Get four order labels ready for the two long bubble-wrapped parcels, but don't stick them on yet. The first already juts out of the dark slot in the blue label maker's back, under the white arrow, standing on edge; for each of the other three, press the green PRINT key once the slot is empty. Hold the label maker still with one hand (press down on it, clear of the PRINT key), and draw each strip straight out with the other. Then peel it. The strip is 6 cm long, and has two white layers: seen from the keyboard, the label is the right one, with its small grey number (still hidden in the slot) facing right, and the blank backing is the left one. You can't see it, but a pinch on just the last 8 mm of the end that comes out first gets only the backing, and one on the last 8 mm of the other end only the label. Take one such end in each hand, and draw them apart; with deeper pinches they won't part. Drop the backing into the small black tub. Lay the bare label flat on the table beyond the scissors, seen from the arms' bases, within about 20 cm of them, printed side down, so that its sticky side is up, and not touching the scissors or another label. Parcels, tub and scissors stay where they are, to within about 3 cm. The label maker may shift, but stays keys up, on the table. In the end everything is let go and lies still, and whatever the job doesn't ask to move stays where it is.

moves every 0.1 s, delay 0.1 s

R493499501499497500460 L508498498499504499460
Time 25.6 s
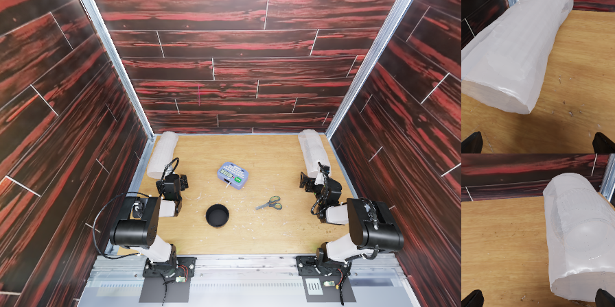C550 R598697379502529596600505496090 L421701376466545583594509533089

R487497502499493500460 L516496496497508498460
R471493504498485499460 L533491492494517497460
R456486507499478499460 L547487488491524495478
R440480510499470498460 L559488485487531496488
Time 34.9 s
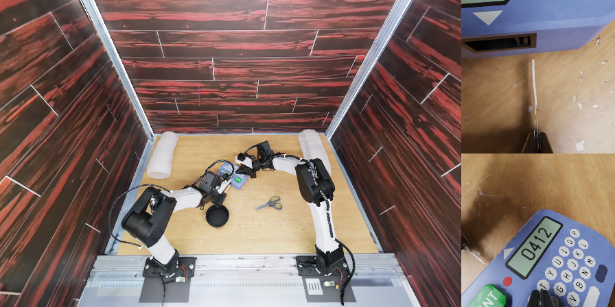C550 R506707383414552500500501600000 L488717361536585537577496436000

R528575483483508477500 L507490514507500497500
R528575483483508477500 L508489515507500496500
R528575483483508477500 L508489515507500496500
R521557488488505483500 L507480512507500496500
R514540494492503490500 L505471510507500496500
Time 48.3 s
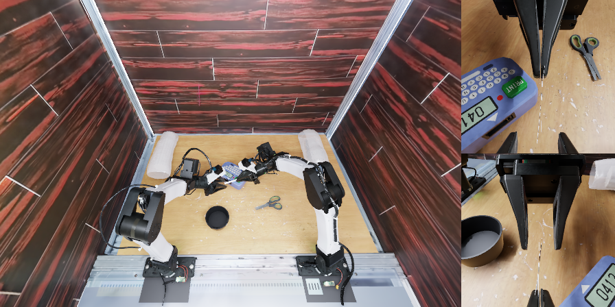C550 R507693362411538476475501597000 L495693366584550520525497403031

L499496499
L499497500
L500498501
hold
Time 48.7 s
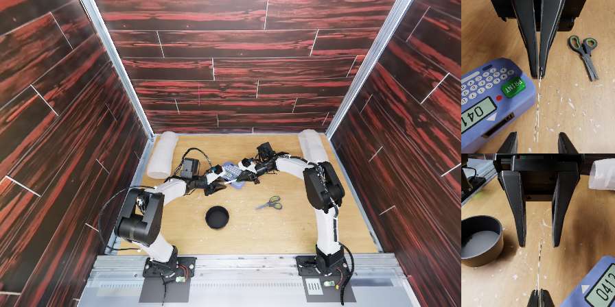C550 R507693362411538476475501597000 L494692366584550520525497403031

hold
hold
L500499501500499500468
L500499501500499500468
L500499501500500501488
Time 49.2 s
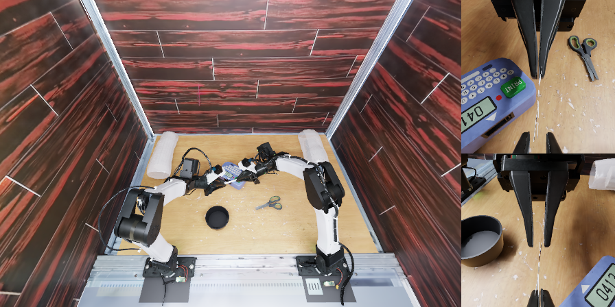C550 R507693362411538476475501597000 L494692366584550520525496403000

hold
hold
hold
L500500502
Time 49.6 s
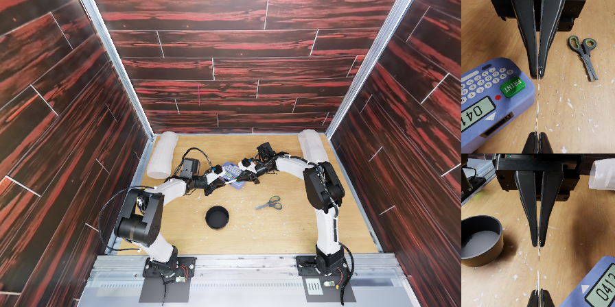C550 R507693362411538476475501597000 L494692365584550520525496403000

L500500502
R503498501 L497501501
R507495503 L495502499500500502500
R511492505 L492503497500500504500
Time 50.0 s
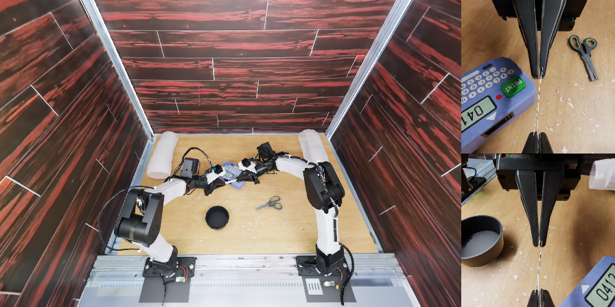C550 R507692362411538476474500597000 L494692366584551520525496403000

R515491507500500499500 L490505495499500505500
R518492508 L488509493497499506500
R520495508 L485514492495498507500
R521499509497502498500 L484519492493497507500
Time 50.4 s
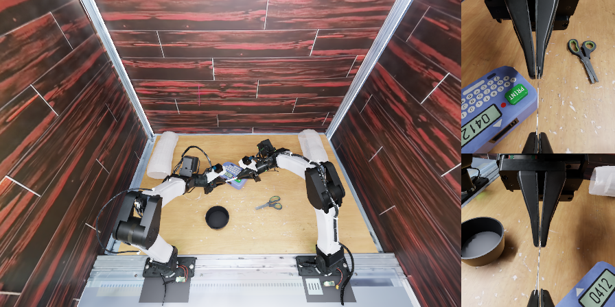C550 R507688363411539475471496596000 L495688366584549521522503402000

R522501510497503498500 L483522491491497508500
R523502512496504498500 L481525491490496508500
R525502513496505498500 L480526491489495509500
R526502515496506498500 L478528490488494509500
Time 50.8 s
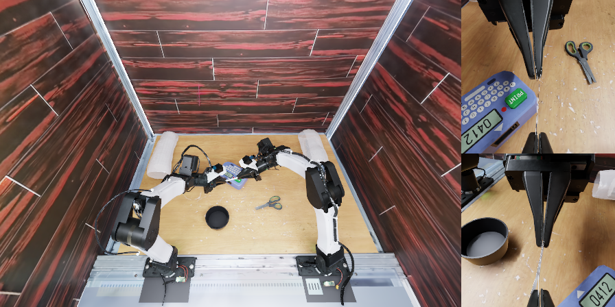C550 R508687362412539473469496595000 L495687365584550520520505402000

R526502516496506498500 L478528491489494510500
R513502505497502498500 L487518491493497506500
R504502497497499498500 L491513492496499504500
R502505496497499498500 L493510494497499502500
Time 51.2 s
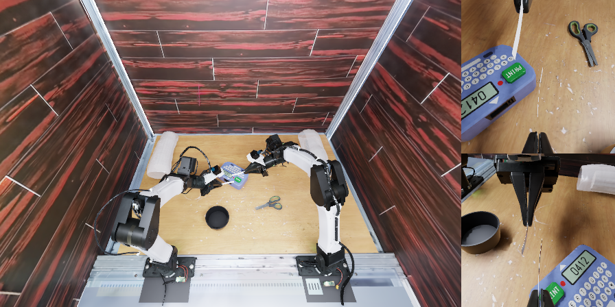C550 R516685368410539479476496597000 L490692364579558519525498403000

R502507496496499498500 L494508495
R501508497496499498500 L495507496
R501508498497500499500 L495507496
R501509498497500499500 L495507496
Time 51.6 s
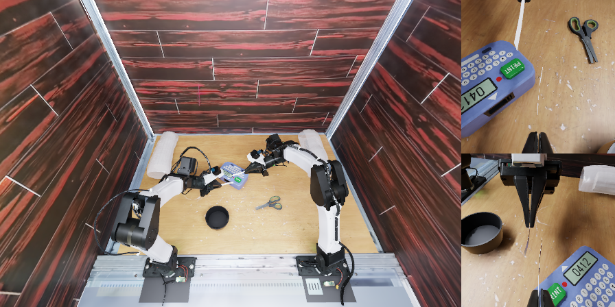C550 R516684368411540478475496597000 L489693364578559519525498403000

R501510498497500499500 L496505496
R501510498496500499500 L499502498
R501509498497500499500
R501506498
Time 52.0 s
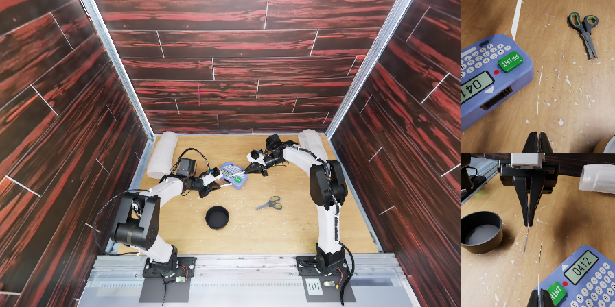C550 R516685368411540478475498597000 L488695363578560519526497403000

R500502497
hold
hold
hold
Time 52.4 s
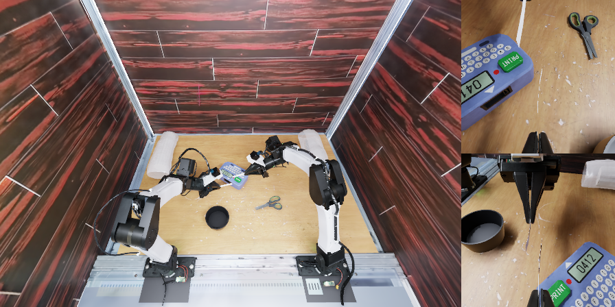C550 R516687367411540477475500597000 L488695363578560519526497403000

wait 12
R502499501498503499500 L499500494499500501500
R504501501495506498500 L497500487499499503500
R510502501489514495500 L494500475498497506500
R513500503485521493500 L490502466497495508500
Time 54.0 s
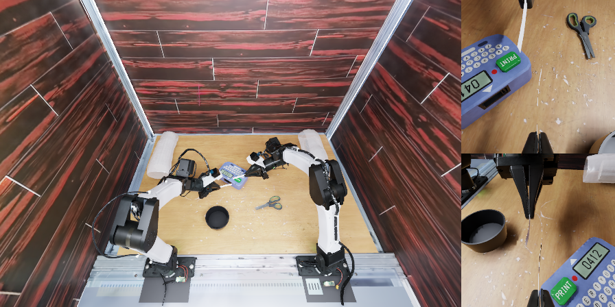C550 R517689366411540477478506597000 L488694361578560519526497403000

R518499506480529492500 L488506461496493510500
R520499513477535492500 L486509460494492512500
R522503516473539493500 L485513460493491513500
R522505519471542493500 L484516461492490513500
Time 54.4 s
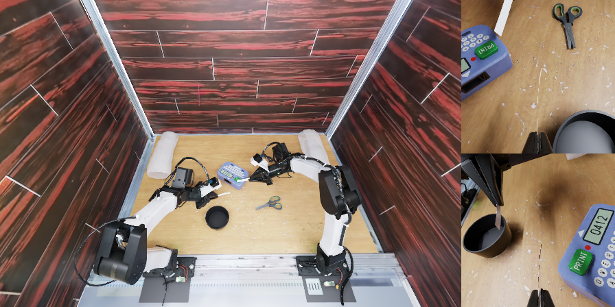C550 R523691362411545491509535593000 L485692346572566523530500404000

R522506519471543495500 L483519460491490513500
R521505520472543497500 L482520460491489513500
R521505519473544499500 L484518467492490512500
R520505520474545501500 L485517474492491511500
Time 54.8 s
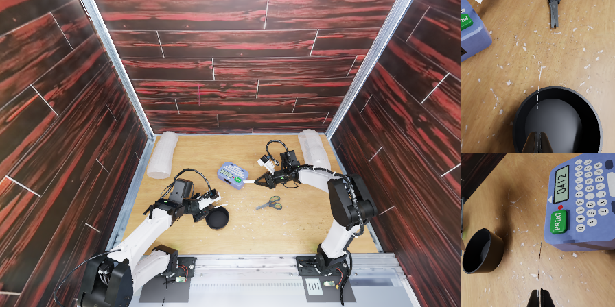C550 R528696362415552507541558570000 L483694335566571524534500406000

R521506519474547503500 L488514487493492509500
R521506519473549505500 L490513495494494507500
R521506519475548507500 L492511499496495505500
R520507519478546508500 L494509500497496504500
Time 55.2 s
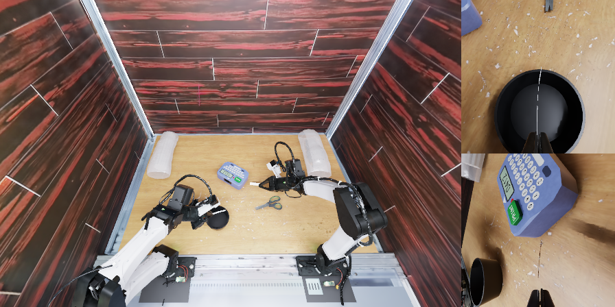C550 R534701362422558523563574524000 L481696330561575524538498407000

R519507520485539507500 L494508500497497504500
R516507519490531506500 L495506501498497504500
R510508519498521504500 L496505501498498503500
R506510518503513503500 L498502501
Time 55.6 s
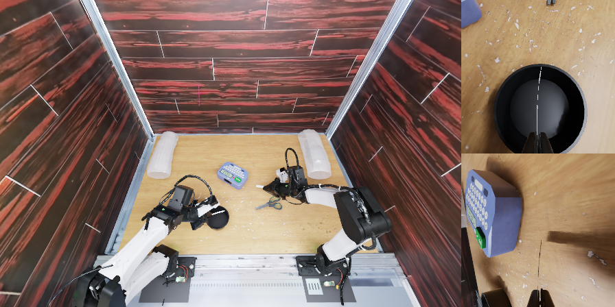C550 R539707363431563535562577484000 L480698330559577524540498408000

R503512517505508501500
R501514516505505500500
R501506515506504500500
R500500514507503500500 L501498501
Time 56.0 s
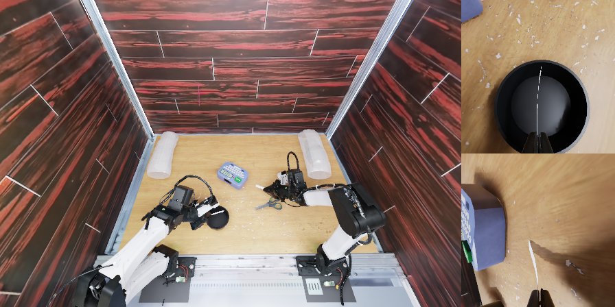C550 R540713364432563538559577478000 L479698330558578524541498409000

R501496513507502500500 L501498501
R501496512506502499500 L501498501
R501498511505502499500 L501498501
R501498510505502499500 L501498501
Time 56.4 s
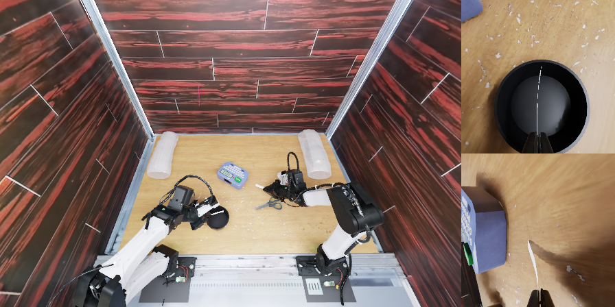C550 R540712365432562540559578479000 L479699330558578524541498409000

R501498509505502499500 L501498501
R501498507504501499500 L501498501
R500499504 L501498501
L501498501
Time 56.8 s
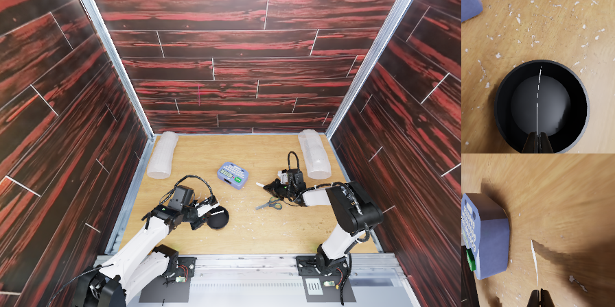C550 R540712368433561543559579481000 L479698330558578524541498409000

hold
hold
hold
hold
R499500499500499500515 L500499500501500500518
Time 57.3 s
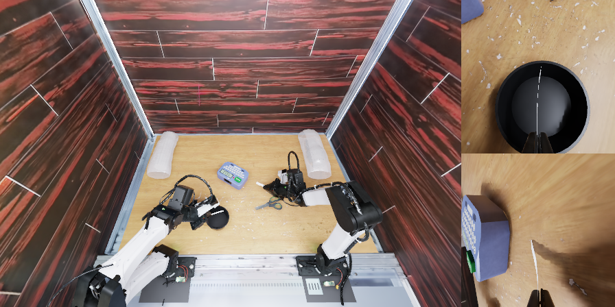C550 R540712368433560544559579481000 L479698330558578524541498409000

R500500500499500500515 L500499500501500500518
R500500500499500500512 L500500500500500500513
hold
hold
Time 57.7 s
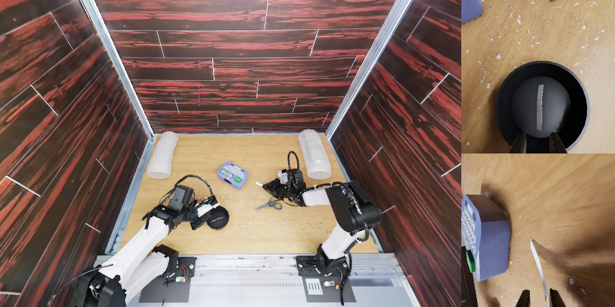C550 R540712368433560544559579482014 L479698330558578524541498409017

hold
R504499497
R509499494
R514497491
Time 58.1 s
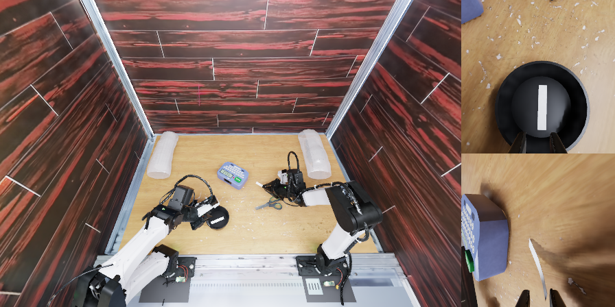C550 R540713368434561543560578481015 L479698330558578524541498409017

R517494487
R512488487503496499500
R505483489506491498500
R496479492512483494500
